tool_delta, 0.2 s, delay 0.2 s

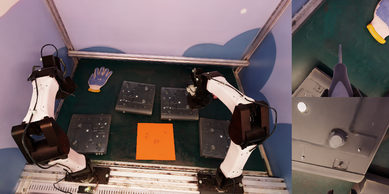R 272 753 425, 0 100 0, 98 0 22, 18. L -369 657 454, -15 92 36, 76 -12 63, 26. Camera 851, 1 84 55, 100 -2 0

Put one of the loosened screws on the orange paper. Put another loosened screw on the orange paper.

R500500500500500500501 L555531550497526524474
